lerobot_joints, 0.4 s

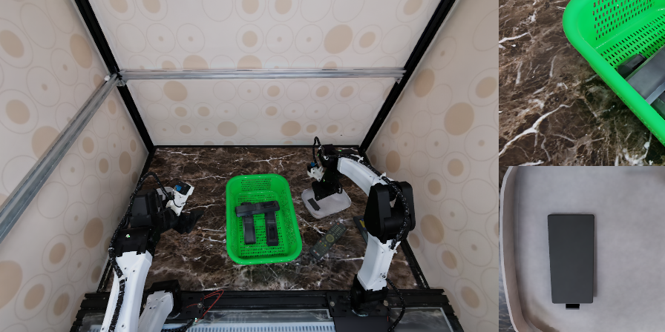R joints 9 113 90 -65 0 -15, 377 -247 89, 3 1 -100, 41 -91 0, 40. L joints 7 45 44 -41 32 27, 248 245 223, 68 -46 -57, -56 -83 0, 72. Camera -129 65 881, 65 -1 -76, -1 -100 1
{"right_j1.pos": 8.5, "right_j2.pos": 112.9, "right_j3.pos": 90.4, "right_j4.pos": -65.4, "right_j5.pos": -0.3, "right_j6.pos": -15.5, "right_grip.pos": 43, "left_j1.pos": 6.7, "left_j2.pos": 45.5, "left_j3.pos": 43.7, "left_j4.pos": -41.2, "left_j5.pos": 32.0, "left_j6.pos": 26.8, "left_grip.pos": 77}

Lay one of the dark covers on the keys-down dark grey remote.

{"right_j1.pos": 9.2, "right_j2.pos": 114.5, "right_j3.pos": 91.3, "right_j4.pos": -64.3, "right_j5.pos": 0.3, "right_j6.pos": -14.6, "right_grip.pos": 43, "left_j1.pos": 6.7, "left_j2.pos": 45.5, "left_j3.pos": 43.7, "left_j4.pos": -41.2, "left_j5.pos": 32.0, "left_j6.pos": 26.8, "left_grip.pos": 78}
